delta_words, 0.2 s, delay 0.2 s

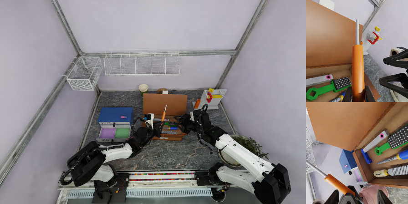R 142 679 401, -62 52 59, 32 85 -41, 49. L 49 690 394, 68 10 73, 65 -54 -54, 15. Camera 888, -1 77 63, 100 1 0

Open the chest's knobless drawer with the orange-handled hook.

R left 11 up 25 near 15 tipaway 12 ccw 5 tipleft 23 close 1 L left 10 down 4 near 18 tipnear 18 cw 8 tipright 11 close 15
